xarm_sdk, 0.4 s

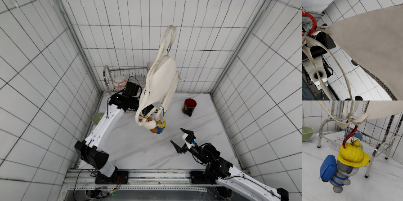R 185 -98 236, 70 71 -8, 71 -68 19, 92. L 269 22 364, -9 -92 -38, 79 -30 53, 3. Camera -89 67 900, 63 -1 -77, 0 -100 1
right.set_servo_cartesian([184.9, -98.1, 235.5, 113.1, -77.8, 112.8])
right.set_gripper_position(850)
left.set_servo_cartesian([268.5, 22.1, 364.1, 125.5, 49.3, 22.5])
left.set_gripper_position(23)

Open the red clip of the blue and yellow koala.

right.set_servo_cartesian([184.2, -88.8, 249.4, 101.0, -77.6, 123.9])
left.set_servo_cartesian([270.0, 21.9, 362.9, 126.0, 49.1, 22.9])
left.set_gripper_position(0)
